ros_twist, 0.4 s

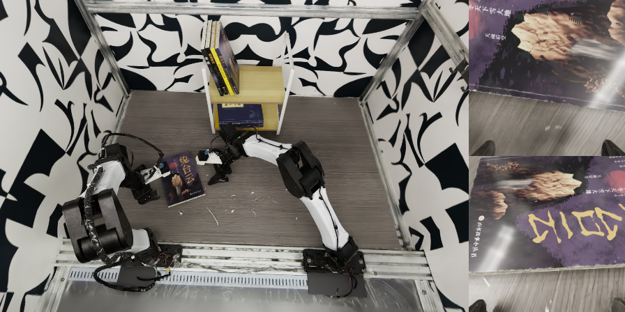R 311 143 19, -31 71 -63, 94 35 -6, 90. L 227 336 47, 18 -28 -94, -86 -51 -1, 79. Camera -125 38 904, 50 0 -86, 3 -100 2

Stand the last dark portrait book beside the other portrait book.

right_twist: {linear: {x: 0.000, y: 0.000, z: -0.001}, angular: {x: -0.01, y: 0.00, z: 0.00}}
right_gripper: {position: 0.090}
left_twist: {linear: {x: 0.001, y: 0.002, z: 0.005}, angular: {x: 0.01, y: -0.02, z: 0.00}}
left_gripper: {position: 0.079}
